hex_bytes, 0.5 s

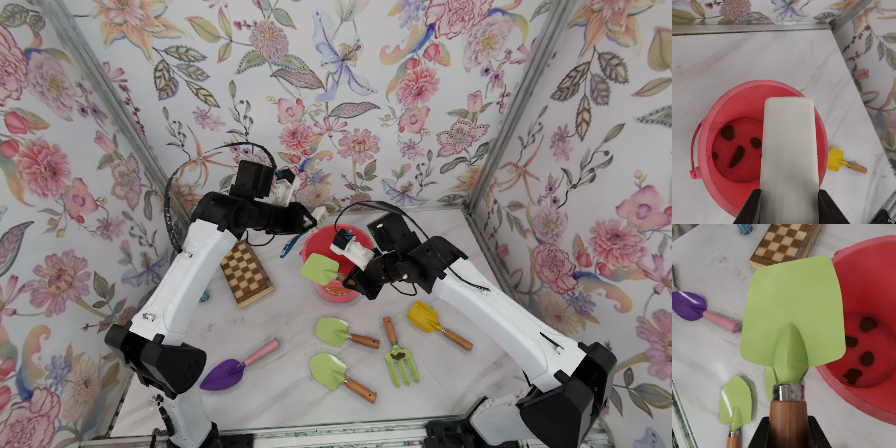R 13 571 346, -62 75 24, 50 15 85, 21. L -88 501 469, 58 67 46, 82 -47 -34, 33. Camera 822, -2 73 68, 100 3 0

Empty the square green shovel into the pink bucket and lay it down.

778404C247898706DFFFF7FC7FD7FD8048007FAFFF
